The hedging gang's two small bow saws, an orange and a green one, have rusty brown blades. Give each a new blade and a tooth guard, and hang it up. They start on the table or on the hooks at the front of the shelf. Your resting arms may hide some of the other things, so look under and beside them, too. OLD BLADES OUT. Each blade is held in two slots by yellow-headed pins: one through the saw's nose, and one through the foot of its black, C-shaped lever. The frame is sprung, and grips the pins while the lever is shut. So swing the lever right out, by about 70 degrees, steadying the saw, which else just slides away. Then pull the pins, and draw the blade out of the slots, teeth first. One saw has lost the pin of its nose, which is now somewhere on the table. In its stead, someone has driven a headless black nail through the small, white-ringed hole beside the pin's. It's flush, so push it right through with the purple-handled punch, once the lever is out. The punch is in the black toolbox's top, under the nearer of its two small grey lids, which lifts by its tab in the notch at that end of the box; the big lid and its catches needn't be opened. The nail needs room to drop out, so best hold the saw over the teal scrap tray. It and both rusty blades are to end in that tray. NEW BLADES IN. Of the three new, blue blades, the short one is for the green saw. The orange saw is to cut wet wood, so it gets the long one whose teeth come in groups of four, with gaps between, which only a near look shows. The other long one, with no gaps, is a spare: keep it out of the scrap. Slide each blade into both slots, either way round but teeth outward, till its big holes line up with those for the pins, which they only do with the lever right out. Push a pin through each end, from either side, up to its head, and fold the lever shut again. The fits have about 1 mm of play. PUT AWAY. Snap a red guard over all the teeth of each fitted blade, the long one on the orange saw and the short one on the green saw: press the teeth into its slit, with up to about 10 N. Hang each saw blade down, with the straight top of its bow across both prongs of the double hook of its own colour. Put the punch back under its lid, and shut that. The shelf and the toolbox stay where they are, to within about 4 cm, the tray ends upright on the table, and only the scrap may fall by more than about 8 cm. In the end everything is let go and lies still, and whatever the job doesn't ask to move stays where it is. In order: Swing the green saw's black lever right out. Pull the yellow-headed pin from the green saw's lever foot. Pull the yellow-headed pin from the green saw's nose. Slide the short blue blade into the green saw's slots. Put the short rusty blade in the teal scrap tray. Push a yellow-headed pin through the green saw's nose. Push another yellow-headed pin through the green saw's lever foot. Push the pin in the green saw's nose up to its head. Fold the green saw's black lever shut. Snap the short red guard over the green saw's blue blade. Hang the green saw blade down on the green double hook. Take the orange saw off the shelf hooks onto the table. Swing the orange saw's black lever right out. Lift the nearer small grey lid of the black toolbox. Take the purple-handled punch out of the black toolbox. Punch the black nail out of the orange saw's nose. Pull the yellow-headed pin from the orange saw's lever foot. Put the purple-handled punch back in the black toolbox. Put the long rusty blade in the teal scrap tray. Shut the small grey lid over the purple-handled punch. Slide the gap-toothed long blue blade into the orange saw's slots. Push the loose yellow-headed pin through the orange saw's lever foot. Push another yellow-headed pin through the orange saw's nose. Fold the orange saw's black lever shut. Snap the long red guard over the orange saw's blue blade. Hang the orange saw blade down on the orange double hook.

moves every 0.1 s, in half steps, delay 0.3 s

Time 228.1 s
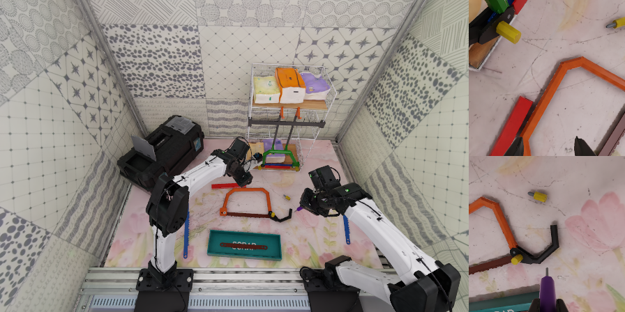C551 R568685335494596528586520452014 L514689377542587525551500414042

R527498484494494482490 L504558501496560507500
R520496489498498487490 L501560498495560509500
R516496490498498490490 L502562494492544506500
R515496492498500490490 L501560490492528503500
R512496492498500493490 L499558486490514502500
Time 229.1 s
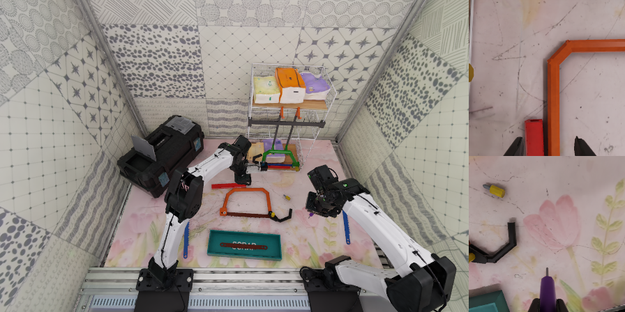C551 R577686331512597520591497458014 L518698382543590508505506400042

L502556491490502499500
L502546491490502499500
L502540491491502498500
L502538491491502498500
L502538491490502499500
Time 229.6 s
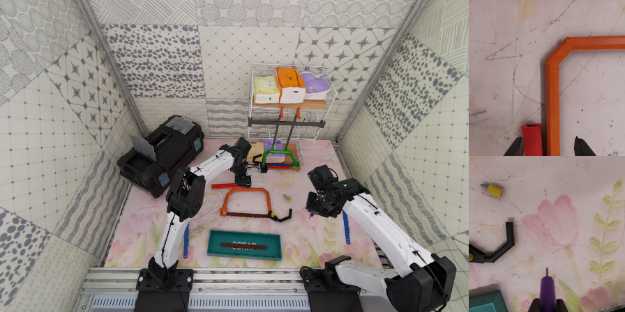C551 R578686330513597519591496458014 L518702382542590506504505400042

L501536490490502499500
L498526493493502499500
L498512496
hold
L499494504
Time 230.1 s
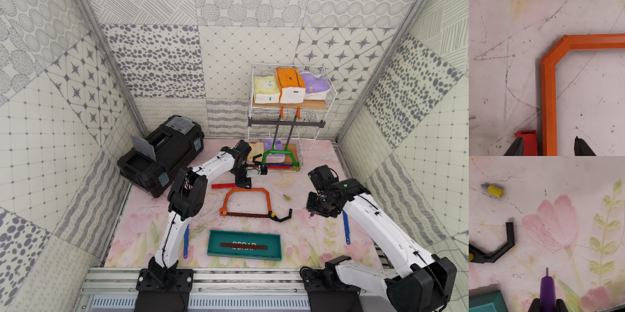C551 R578686330513597520591496458014 L519707381543590503503502400042

L497496503
L497496503
L499496502
hold
hold
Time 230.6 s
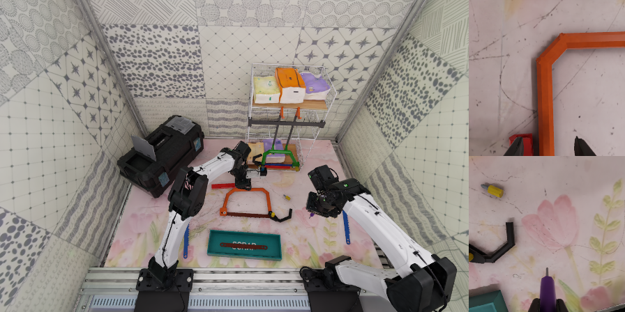C551 R578686330513597520591496458014 L519708381544590502503501400042

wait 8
L502510501502498501500
L503522503500496503500
L503534503500494503500
L504544501499494502500
L503546500497494503500
L504544501497494503500
L506542502
L503542500
